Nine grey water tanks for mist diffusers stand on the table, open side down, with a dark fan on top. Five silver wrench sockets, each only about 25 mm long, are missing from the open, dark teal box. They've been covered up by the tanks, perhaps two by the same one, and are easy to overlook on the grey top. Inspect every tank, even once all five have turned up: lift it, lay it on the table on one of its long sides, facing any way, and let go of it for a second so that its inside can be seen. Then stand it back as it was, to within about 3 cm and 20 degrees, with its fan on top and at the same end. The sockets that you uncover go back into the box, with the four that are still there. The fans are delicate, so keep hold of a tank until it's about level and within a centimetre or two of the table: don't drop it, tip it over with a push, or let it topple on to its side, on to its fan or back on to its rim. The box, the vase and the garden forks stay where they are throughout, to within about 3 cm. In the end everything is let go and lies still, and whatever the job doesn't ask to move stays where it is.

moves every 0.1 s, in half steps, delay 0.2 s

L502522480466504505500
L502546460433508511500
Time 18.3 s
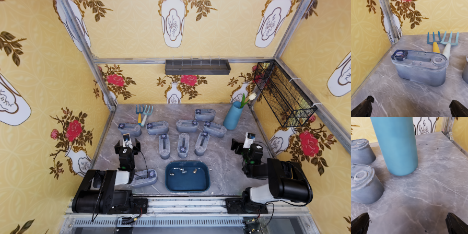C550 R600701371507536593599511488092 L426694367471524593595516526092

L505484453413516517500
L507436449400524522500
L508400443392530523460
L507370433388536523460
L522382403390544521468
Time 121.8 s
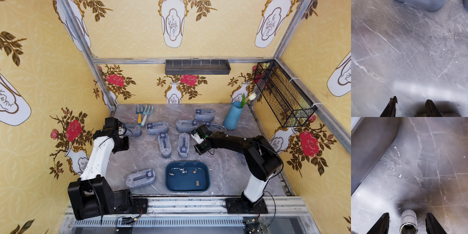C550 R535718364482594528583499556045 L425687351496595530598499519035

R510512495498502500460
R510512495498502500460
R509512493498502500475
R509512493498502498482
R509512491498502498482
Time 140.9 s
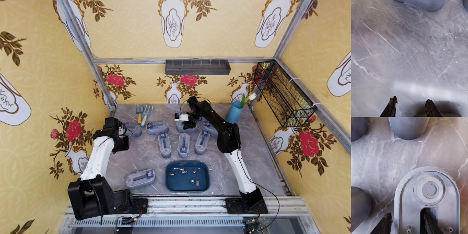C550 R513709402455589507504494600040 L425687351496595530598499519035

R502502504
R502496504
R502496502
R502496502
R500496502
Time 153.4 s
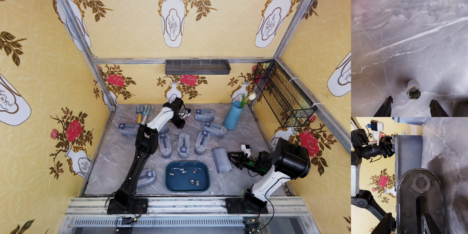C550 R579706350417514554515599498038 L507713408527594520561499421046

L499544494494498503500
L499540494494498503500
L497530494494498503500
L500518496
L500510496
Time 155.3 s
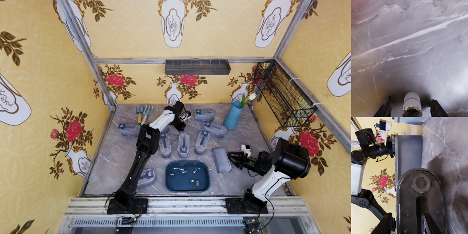C550 R579706350417514554515599498038 L508720408527595518561498421026

L498500500500500500483
L498500500500500500483
L498500500500500500483
L495480492496500502490
L490462483492500505490
L493416487498500502490
L498372498510500497490
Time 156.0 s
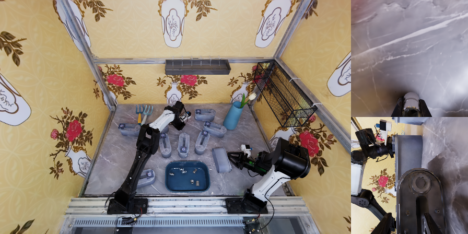C550 R579706350417514554515599498038 L508719407526595516562497421017

L499336492517500492490
L496310478519502490490
L500306436512506495490
L508308405506510497490
L515348372508516495490
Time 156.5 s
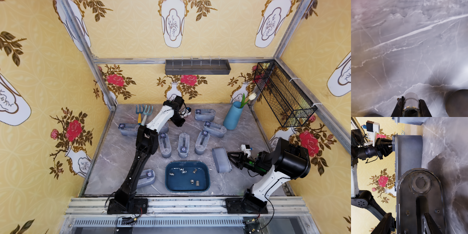C550 R579706350417514554515599498038 L507698402526595518561498420017

L519394353510520495490
L507434332508522495490
L512442344513524491490
L515454352517530486490
L519462353517536484490
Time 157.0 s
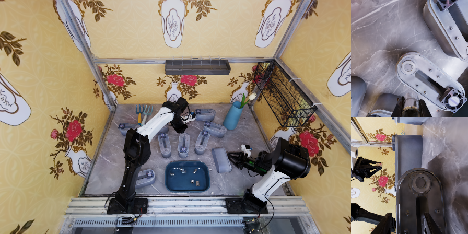C550 R579706350417514554515599498038 L509687371525596509549496413017

L524484357518552476490
L530502360517568470490
L529530366517578466490
L534546374516586462490
L532558380514584462490
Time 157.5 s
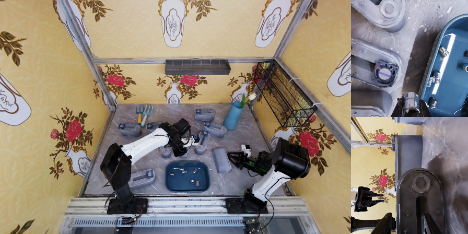C550 R579706350417514554515599498038 L509693337532595501518495402017

L533560384514580462490
L533548404511564465490
L529538425509550469490
L530520463507530473490
L527514485508516477490
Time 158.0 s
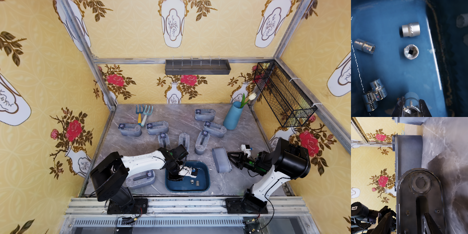C550 R579706350417514554515599498039 L507713312536592484473493404017

L522508498504508483490
L514510497501506488490
L510502497499504490490
L510492497499504490490
L514486497499504490490
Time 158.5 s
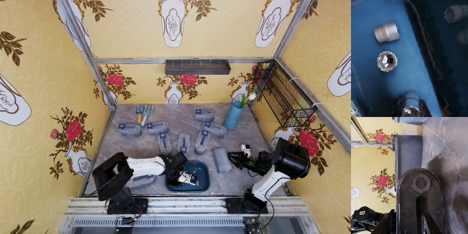C550 R579706350417514554515599498039 L507719310539591484469496405017

L512486497499506492490
L512486497499506492490
L512486497499504492490
L510486497499504492490
L510486499501502492490
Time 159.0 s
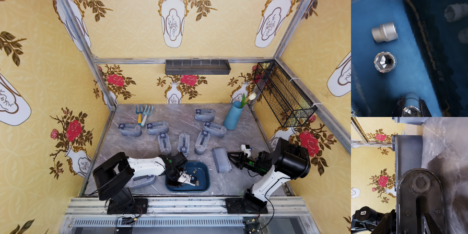C550 R579706350417514554515599498039 L508719310540590483468496405018

L508488501501502494490
L506490501
L502492502
L502492502
L502496502
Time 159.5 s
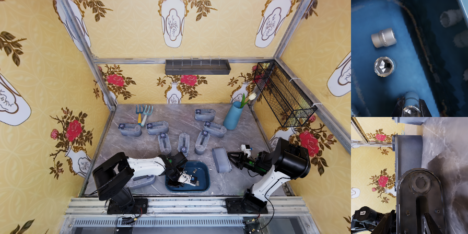C550 R579706350417514554515599498039 L509718310541589482467497406018

hold
hold
hold
R486500497502494500500 L498502502500500502516
R471502493502486500500 L498502502500500502516
R457502490500480500500 L483482496497496506514
